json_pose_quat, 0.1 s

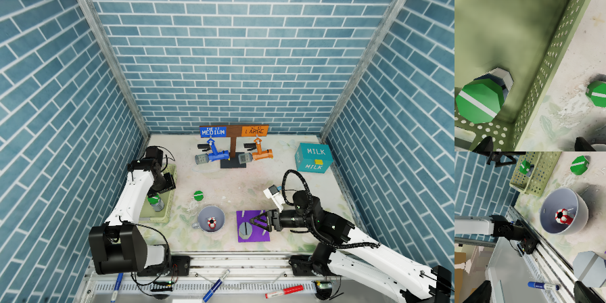R 114 -49 217, 13 90 -42, 42 -43 -80, 72. L 263 328 154, 20 4 -98, 39 -92 4, 68. Camera -128 61 883, 64 -1 -77, 0 -100 1
{"right": {"position": [0.114, -0.049, 0.217], "rotation": [0.512, -0.828, -0.150, -0.171], "gripper": 0.072}, "left": {"position": [0.263, 0.328, 0.154], "rotation": [0.002, -0.975, -0.199, -0.103], "gripper": 0.068}}

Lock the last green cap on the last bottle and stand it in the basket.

{"right": {"position": [0.117, -0.052, 0.209], "rotation": [0.453, -0.843, -0.187, -0.222]}, "left": {"position": [0.283, 0.289, 0.148], "rotation": [-0.018, -0.980, -0.175, -0.093]}}
